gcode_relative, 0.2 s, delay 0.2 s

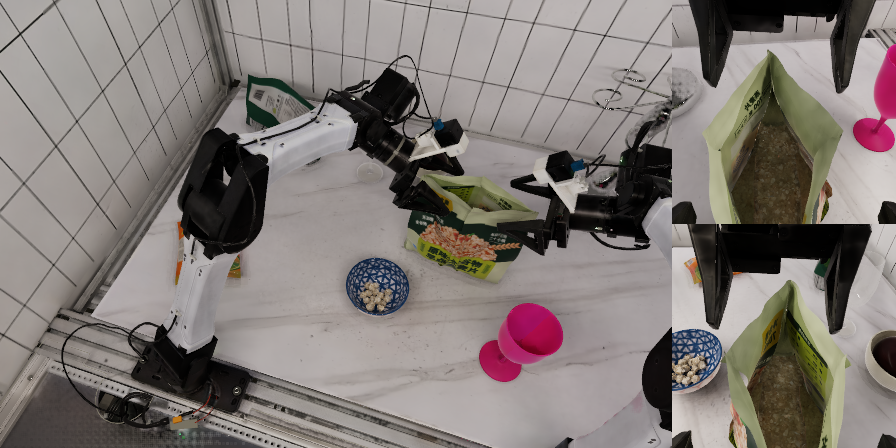R 378 -152 214, 14 91 -39, 99 -14 3, 92. L 385 -44 208, -12 -91 -41, -99 13 2, 92. Camera -120 6 808, 53 16 -84, 30 -95 1

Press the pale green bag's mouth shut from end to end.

T1 G91 G1 X0.6 Y-0.8 Z0.1 A0.0 B0.0 C0.0 S92.4
